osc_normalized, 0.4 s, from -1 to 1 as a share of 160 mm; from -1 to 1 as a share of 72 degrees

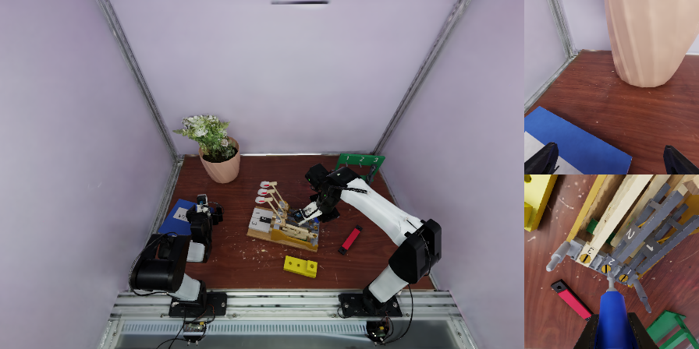R 267 -140 168, 8 2 -100, 94 35 8, 23. L 358 325 95, 94 19 -28, 17 -98 -8, 86. Camera -123 67 884, 64 1 -77, 0 -100 -1

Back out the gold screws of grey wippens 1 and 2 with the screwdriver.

[0.025, 0.016, 0.004, 0.018, 0.019, -0.585, 0.73, 0.000, 0.000, 0.000, 0.000, 0.000, 0.000, -1.00]
